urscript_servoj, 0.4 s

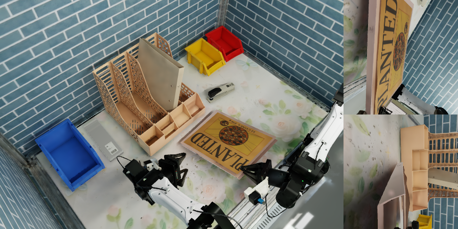R joints 99 87 46 -24 66 -20, 102 8 149, 86 33 -38, 40 0 91, 2. L joints 3 82 52 -51 66 -37, 250 161 182, 10 -91 -39, 50 -30 81, 57. Camera -40 461 1124, 42 -36 -84, -66 -75 -1
servoj([1.7313, 1.5148, 0.8091, -0.4212, 1.1466, -0.3419]) # right
rq_move(249) # right
servoj([0.0521, 1.4241, 0.9033, -0.8977, 1.1597, -0.6423]) # left
rq_move(90) # left

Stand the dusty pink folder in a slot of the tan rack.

servoj([1.6816, 1.3209, 0.7775, -0.2451, 1.0308, -0.4783]) # right
rq_move(255) # right
servoj([-0.0210, 1.3588, 0.7990, -0.6145, 1.1621, -0.9276]) # left
rq_move(93) # left
